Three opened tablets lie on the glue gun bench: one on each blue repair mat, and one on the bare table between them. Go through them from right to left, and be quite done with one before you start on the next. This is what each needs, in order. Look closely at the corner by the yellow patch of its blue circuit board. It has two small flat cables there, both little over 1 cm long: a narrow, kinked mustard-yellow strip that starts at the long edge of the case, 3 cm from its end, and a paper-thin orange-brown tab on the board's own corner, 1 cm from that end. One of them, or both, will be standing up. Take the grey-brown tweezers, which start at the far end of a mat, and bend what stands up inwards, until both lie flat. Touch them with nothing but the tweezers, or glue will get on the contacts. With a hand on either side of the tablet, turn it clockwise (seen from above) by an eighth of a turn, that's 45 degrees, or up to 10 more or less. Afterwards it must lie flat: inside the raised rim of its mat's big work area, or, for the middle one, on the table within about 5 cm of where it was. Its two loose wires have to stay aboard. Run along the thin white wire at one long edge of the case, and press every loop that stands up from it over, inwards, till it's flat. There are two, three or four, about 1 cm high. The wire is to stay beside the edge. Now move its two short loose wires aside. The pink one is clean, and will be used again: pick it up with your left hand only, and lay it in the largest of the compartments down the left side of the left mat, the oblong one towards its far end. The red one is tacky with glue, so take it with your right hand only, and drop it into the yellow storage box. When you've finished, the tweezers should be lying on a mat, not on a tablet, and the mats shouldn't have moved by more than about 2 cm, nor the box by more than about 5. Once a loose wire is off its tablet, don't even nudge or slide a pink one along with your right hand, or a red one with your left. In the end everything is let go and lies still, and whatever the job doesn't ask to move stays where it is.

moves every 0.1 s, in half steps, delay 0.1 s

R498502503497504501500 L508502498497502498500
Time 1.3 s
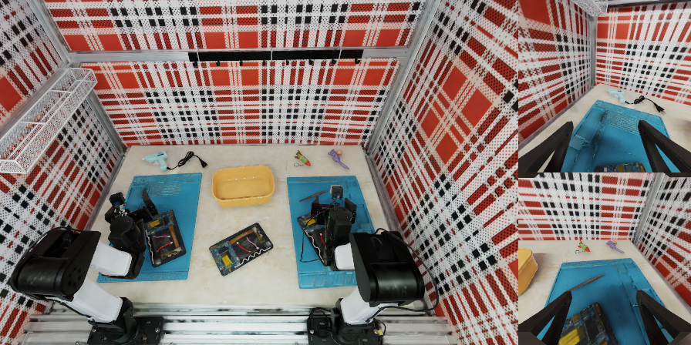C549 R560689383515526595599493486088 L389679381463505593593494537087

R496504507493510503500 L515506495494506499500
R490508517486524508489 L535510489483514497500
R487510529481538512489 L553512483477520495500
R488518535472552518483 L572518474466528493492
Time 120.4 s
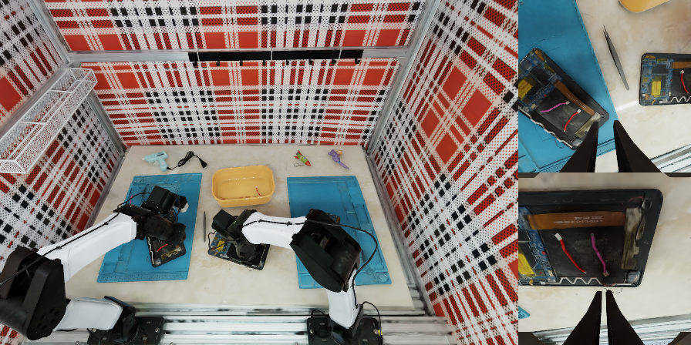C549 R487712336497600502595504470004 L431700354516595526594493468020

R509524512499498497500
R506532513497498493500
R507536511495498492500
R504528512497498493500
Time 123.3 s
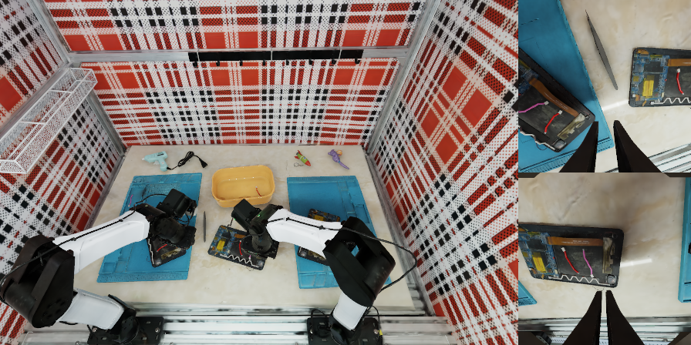C549 R499703342489599511596513477006 L441703351513597519595493471020

R630474526503442495510 L649500505484454507500
R624484520500436496506 L648500500481450507500
R596498512499440497506 L632508495481450507500
R574508506498444499500 L618516491479454508500
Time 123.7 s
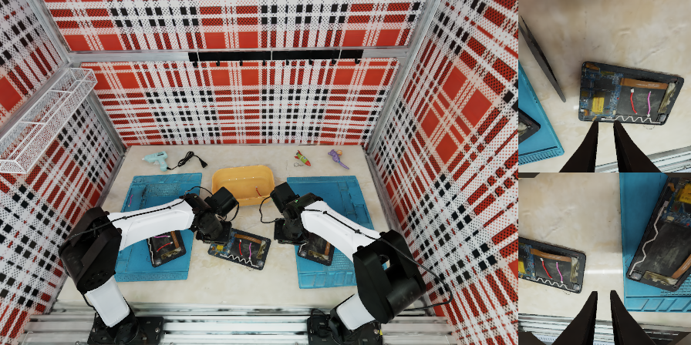C549 R524698351490599514599510498018 L471704353510599512599492489020

R539512498497456501500 L587526488480460509500
R515510495496466502500 L566530484483468508500
R499506494497478505500 L538528484486478508500
R493504493497486505500 L523522486490486505500
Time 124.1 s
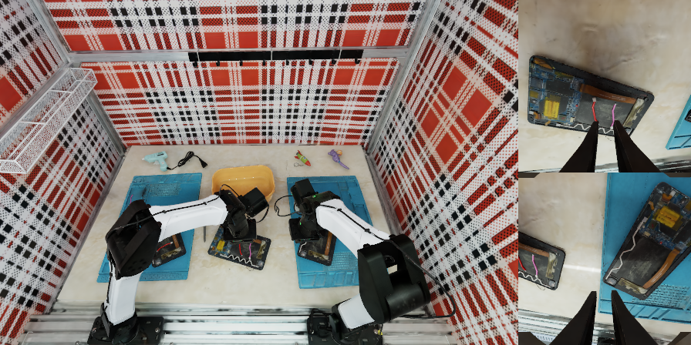C549 R531699351490599512599508513019 L484707352507600507600493504020

R490504494497492505500 L511512490493492503500
R489502495497496505500 L507508493496496502500
R489502495496496507500 L507504493
R490502496496498507500 L506504494
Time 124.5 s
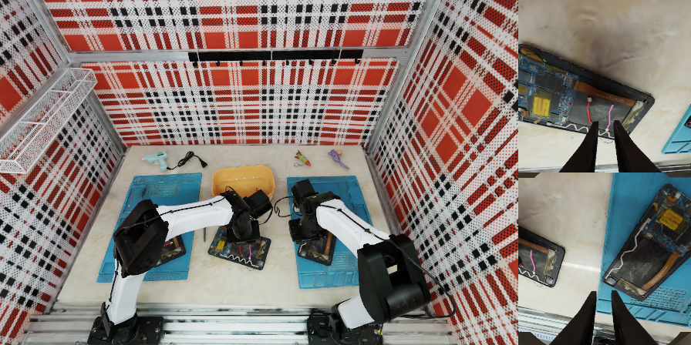C549 R531699351490599511598508517019 L485709352506600505599494509020

R490502496497498505500 L506504494
R495502497 L506504494
R497502498 L506506494
L503506495
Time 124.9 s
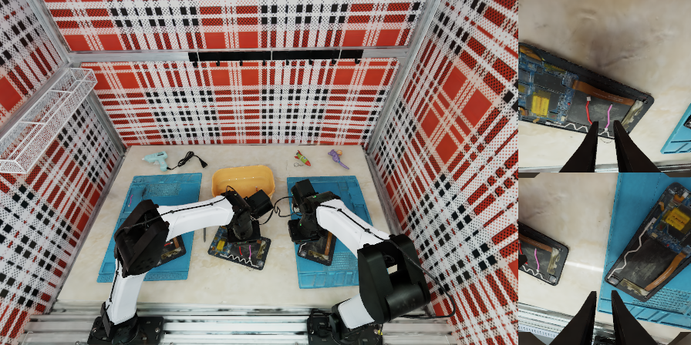C549 R530699350487599511598511518019 L486709351505600505599494509020

L501504498
hold
hold
hold
